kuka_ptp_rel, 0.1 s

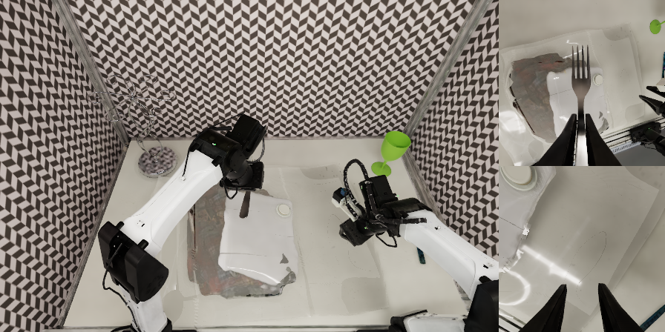R joints 13 77 51 -44 -7 -21, 277 -218 103, 30 20 -93, 57 -82 1, 45. L joints -36 102 110 -74 -1 -27, 337 69 252, 33 -22 -92, -17 -97 17, 11. Camera -109 67 878, 63 0 -78, 0 -100 0

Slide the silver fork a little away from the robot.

R: PTP_REL {A1 -0.55, A2 0.70, A3 0.32, A4 0.01, A5 -2.11, A6 -4.23}
R: GRIP(52.2)
L: PTP_REL {A1 0.05, A2 0.05, A3 -0.06, A4 0.07, A5 0.08, A6 0.05}
L: GRIP(0.0)
